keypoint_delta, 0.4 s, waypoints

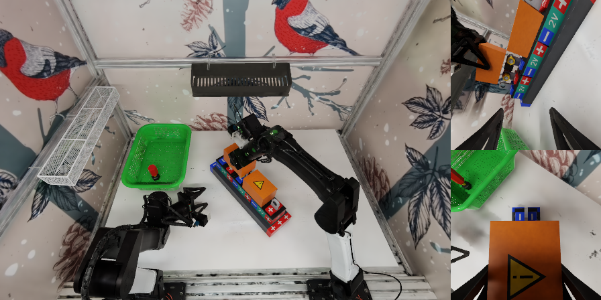R 56 683 530, -31 86 40, 79 0 61, 72. L -83 770 407, 77 23 59, 6 90 -43, 66. Camera 887, 0 77 64, 100 0 0

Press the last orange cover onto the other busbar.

R501520499535500527470499476 L500500500500497501500506498
